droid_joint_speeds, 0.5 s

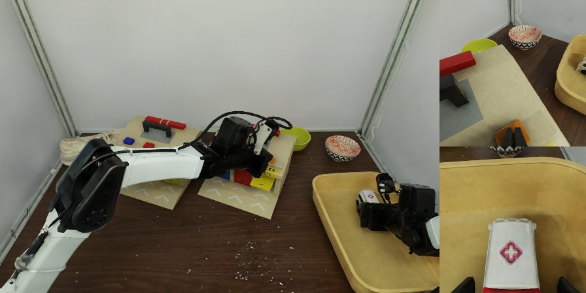R joints -5 87 14 36 -2 -2, 329 -426 30, 80 -4 -60, -4 -100 2, 69. L joints -51 137 112 0 3 3, 423 -131 148, 53 -73 -44, -81 -58 -1, 0. Camera -177 16 669, 78 -1 -63, -1 -100 0

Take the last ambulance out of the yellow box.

[0.00, 0.00, 0.00, 0.00, 0.00, 0.00, 0.21, 0.00, 0.00, 0.00, 0.00, -0.01, 0.00, 1.00]
